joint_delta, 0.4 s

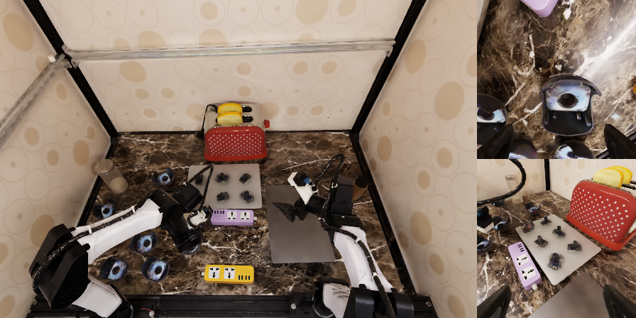R joints -9 61 31 -6 -56 -30, 294 -213 185, 59 74 -31, 78 -62 -1, 93. L joints -44 92 62 -58 -1 16, 212 123 74, 4 0 -100, -85 -53 -3, 93. Camera -110 -72 903, 61 0 -79, -4 -100 -3

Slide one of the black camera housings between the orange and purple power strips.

L487517525467513505500
